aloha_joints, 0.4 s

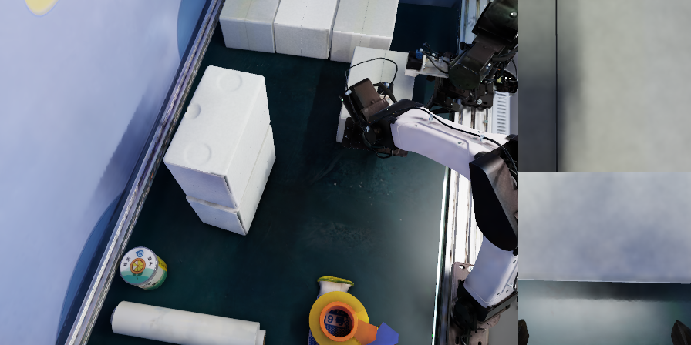R joints 65 60 37 -55 20 62, 126 -171 87, 37 0 -93, 0 -100 0, 96. L joints -46 107 72 -35 20 40, 237 -31 70, -4 -46 -89, -100 1 4, 96. Camera 304 477 896, 19 -40 -90, -96 -25 -10
[-0.800, 1.870, 1.256, -0.604, 0.353, 0.698, 0.99, 1.127, 1.055, 0.640, -0.964, 0.343, 1.091, 0.99]

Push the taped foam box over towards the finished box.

[-0.802, 1.880, 1.291, -0.558, 0.365, 0.676, 0.99, 1.127, 1.055, 0.640, -0.964, 0.343, 1.091, 1.00]
